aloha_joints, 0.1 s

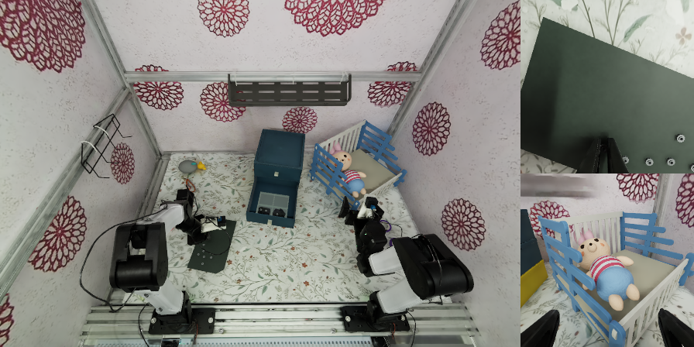R joints 6 90 9 78 15 2, 357 -311 143, 99 -15 -4, -15 -99 -1, 94. L joints 3 94 51 -43 19 82, 277 264 25, 8 -32 -95, -98 -18 -2, 6. Camera -116 62 882, 64 -1 -77, -1 -100 0
[0.049, 1.649, 0.891, -0.753, 0.326, 1.424, 0.07, 0.100, 1.574, 0.164, 1.359, 0.263, 0.035, 1.00]

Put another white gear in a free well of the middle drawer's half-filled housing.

[0.040, 1.550, 0.918, -0.769, 0.323, 1.416, 0.00, 0.100, 1.574, 0.164, 1.359, 0.263, 0.035, 1.00]
